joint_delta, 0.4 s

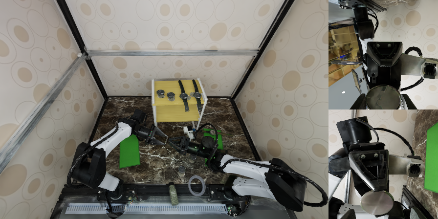R joints 49 69 22 45 -22 79, 199 11 226, 33 94 -5, 13 -9 -99, 59. L joints -21 85 59 -45 76 -99, 209 49 230, -27 -94 -22, 94 -31 15, 39. Camera -119 53 876, 64 0 -77, 0 -100 1

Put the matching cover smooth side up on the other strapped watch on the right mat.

R514539522528516498496 L500500499500498500497
